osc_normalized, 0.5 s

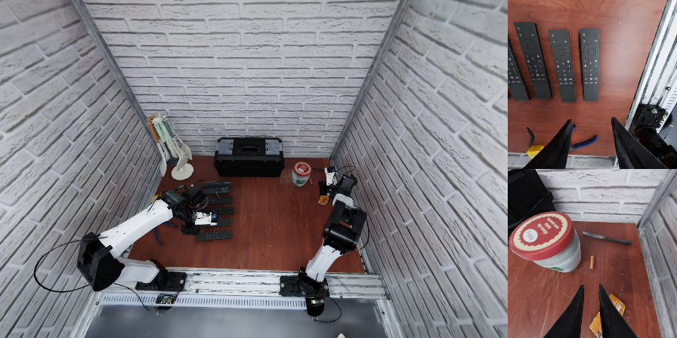R 474 -454 113, 81 17 -56, 17 -98 -6, 20. L 195 166 136, 1 -8 -100, -99 -11 0, 55. Camera -112 -102 932, 63 2 -77, 3 -100 -1

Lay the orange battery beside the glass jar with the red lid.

done
